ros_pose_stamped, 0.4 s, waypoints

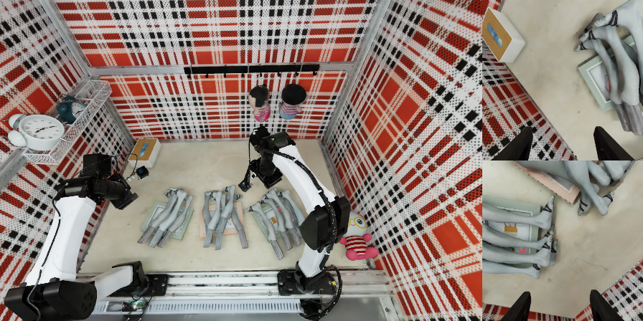R 317 -160 222, 16 8 -98, 78 60 18, 60. L 268 341 229, 47 7 -88, -66 -64 -41, 59. Camera -128 -83 876, 64 1 -77, -1 -100 -2
right_pose: {position: {x: 0.3167, y: -0.1601, z: 0.2218}, orientation: {x: 0.439, y: 0.894, z: 0.073, w: 0.056}}
right_gripper: {position: 0.0598}
left_pose: {position: {x: 0.2676, y: 0.3410, z: 0.2289}, orientation: {x: -0.881, y: 0.404, z: -0.206, w: 0.136}}
left_gripper: {position: 0.0588}

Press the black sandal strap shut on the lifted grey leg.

right_pose: {position: {x: 0.3106, y: -0.1672, z: 0.2227}, orientation: {x: 0.442, y: 0.893, z: 0.061, w: 0.052}}
right_gripper: {position: 0.0602}
left_pose: {position: {x: 0.2677, y: 0.3410, z: 0.2292}, orientation: {x: -0.881, y: 0.404, z: -0.206, w: 0.136}}
left_gripper: {position: 0.0598}
